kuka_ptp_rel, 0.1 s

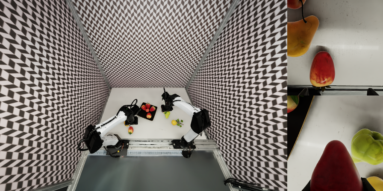R joints 25 96 77 -66 -4 15, 286 -155 120, 4 8 -100, 16 -98 -7, 47. L joints -41 72 56 -70 -1 -44, 157 171 120, 3 -4 -100, 5 -100 4, 66. Camera -118 59 882, 63 1 -78, 0 -100 -1

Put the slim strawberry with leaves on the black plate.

R: PTP_REL {A1 0.62, A2 0.55, A3 0.77, A4 -0.04, A5 -0.09, A6 -1.63}
R: GRIP(43.9)
L: PTP_REL {A1 -0.98, A2 -3.02, A3 -1.73, A4 -1.56, A5 -0.01, A6 -1.42}
L: GRIP(66.0)
